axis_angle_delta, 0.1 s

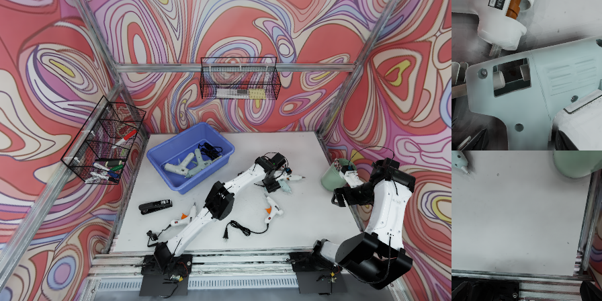R 181 -412 196, 20 2 -98, 8 -100 0, 93. L 348 -181 14, 10 -33 -94, -95 -31 0, 60. Camera -120 65 886, 63 -1 -77, -2 -100 0

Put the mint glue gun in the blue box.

right position: 0.0 0.0 0.0; rotation: 0.54 -0.52 0.66 0.1
left position: -0.3 -0.1 -0.8; rotation: 0.65 0.31 0.70 1.4; gripper: 1.9
